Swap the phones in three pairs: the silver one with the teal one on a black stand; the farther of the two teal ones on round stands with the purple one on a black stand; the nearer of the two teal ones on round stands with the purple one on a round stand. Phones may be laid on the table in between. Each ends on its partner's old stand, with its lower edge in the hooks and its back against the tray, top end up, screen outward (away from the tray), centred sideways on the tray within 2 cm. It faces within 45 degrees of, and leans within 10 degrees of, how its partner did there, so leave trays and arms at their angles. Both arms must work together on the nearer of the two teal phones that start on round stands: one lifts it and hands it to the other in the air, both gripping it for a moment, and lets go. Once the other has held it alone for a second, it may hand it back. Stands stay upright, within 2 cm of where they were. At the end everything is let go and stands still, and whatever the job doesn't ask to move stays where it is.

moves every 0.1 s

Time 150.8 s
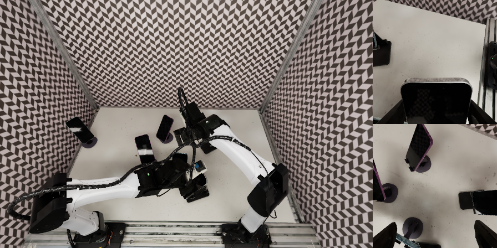C551 R504661364478584549591500541098 L515677320574562527535499406071

L519465504507504488490
L518465504506503488490
L518465504506503488490
L518465505506503488490
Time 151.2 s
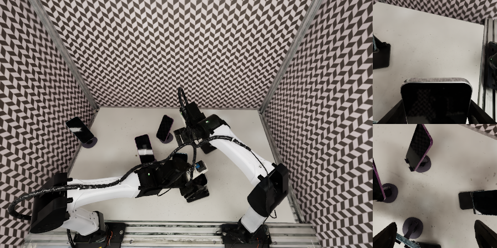C551 R504661364478584549591500541098 L516675320576560526533499406071

L516468504505502488490
L511477503504501491490
L506488502502501495490
L502494501
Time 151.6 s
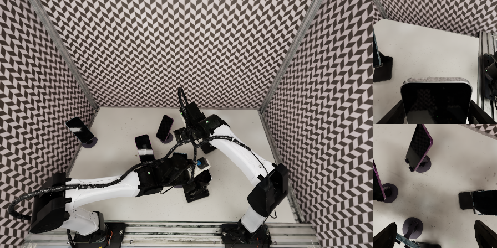C551 R504661364478584549591500541098 L520669321580553527532500405071

L501497500
hold
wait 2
L501505501
L503511502
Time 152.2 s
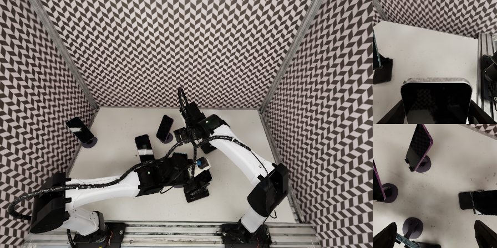C551 R504661364478584549591500541098 L520668321581552527531500405071

L505520502
L505527502499499502490
L503532501498499503490
L500527500498499504490
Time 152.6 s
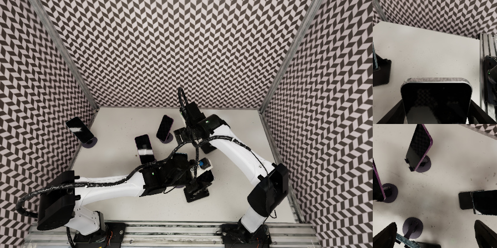C551 R504661364478584549591500541098 L523672322582551527531500405071

L499524499499499503490
L498522499
L498523499
L497526498498499503490
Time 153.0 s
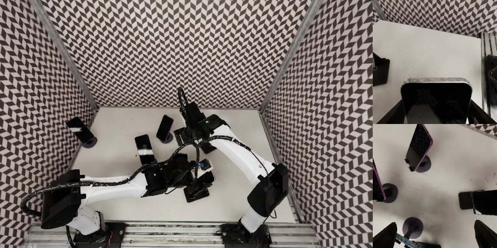C551 R504661364478584549591500541098 L524675323582551527531500405071

L497522498498499503490
L496522498499499503490
L495521498
L495523498499499503490
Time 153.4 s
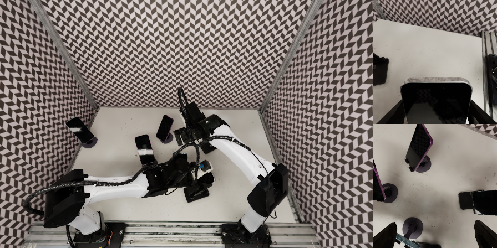C551 R504661364478584549591500541098 L524677323582550527531500405071

L494522498498499503490
L495519498498499503490
L495516498498499503490
L495515498498499503490
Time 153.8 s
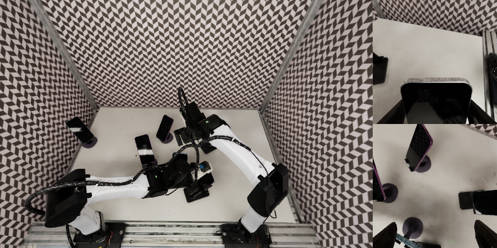C551 R504661364478584549591500541098 L524678323582550527531500405071

L495516498498499503490
L495516498498499503490
L495514498498499503490
L496510499
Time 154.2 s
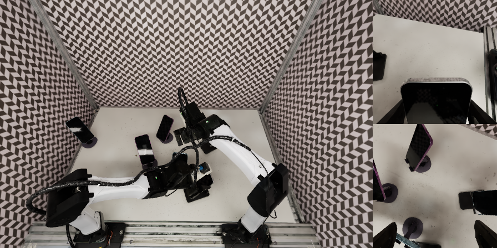C551 R504661364478584549591500541098 L523681322581552527531500405071

L498504499
hold
hold
hold
